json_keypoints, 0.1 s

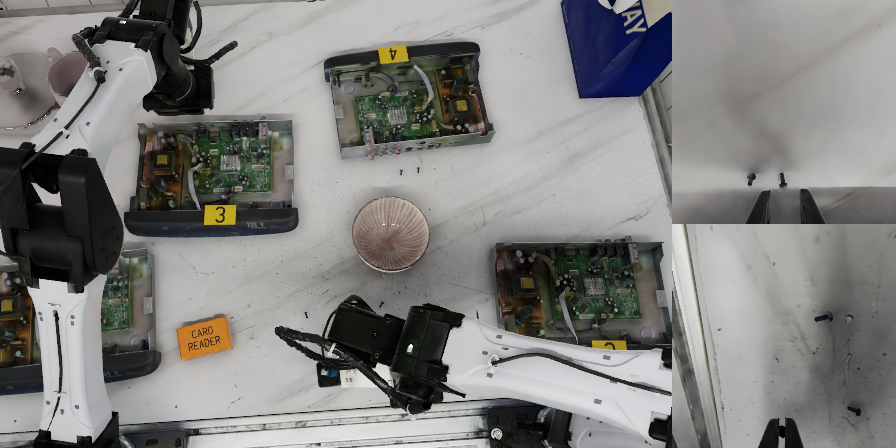R 93 -96 37, 0 -2 -100, 100 6 0, 4. L 527 199 28, 23 -4 -97, -4 -100 3, 18. Camera 39 -1 833, 32 -2 -95, -7 -100 0
{"right": {"points": [93.2, -93.8, 156.5, 81.0, -96.6, 36.6, 104.8, -95.1, 36.5]}, "left": {"points": [499.5, 203.4, 145.1, 526.6, 180.2, 29.0, 528.2, 217.8, 27.9]}}

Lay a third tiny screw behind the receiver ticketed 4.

{"right": {"points": [121.0, -94.6, 220.5, 111.2, -93.8, 100.5, 130.7, -97.9, 100.5]}, "left": {"points": [492.8, 199.0, 185.0, 517.2, 174.5, 68.4, 518.5, 212.8, 67.0]}}
